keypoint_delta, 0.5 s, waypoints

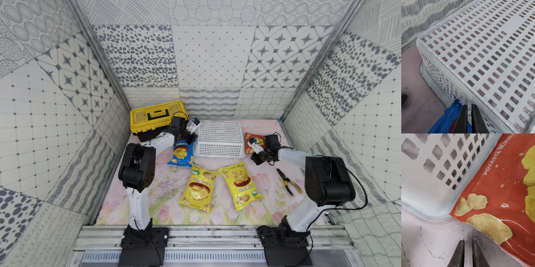R 324 778 437, -24 89 40, 87 2 49, 9. L -30 699 547, 57 66 49, 65 0 -76, 8. Camera 799, 0 78 63, 100 0 0

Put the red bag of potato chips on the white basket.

R502494548504498508496497503 L500500500503500497497500503
